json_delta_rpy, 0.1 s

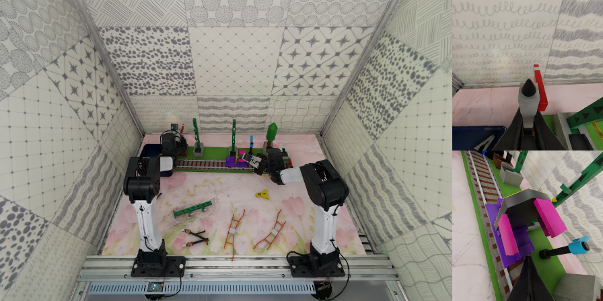R 478 -80 67, 66 60 -45, 75 -42 52, 0. L 599 295 124, 95 -5 -29, -5 -100 0, 16. Camera -135 44 878, 64 0 -76, 0 -100 0

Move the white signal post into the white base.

{"left": {"position": {"x": -1.7, "y": 0.6, "z": -1.5}, "rotation": {"roll": 0.0, "pitch": 0.4, "yaw": 0.2}, "grip": 0.00}}
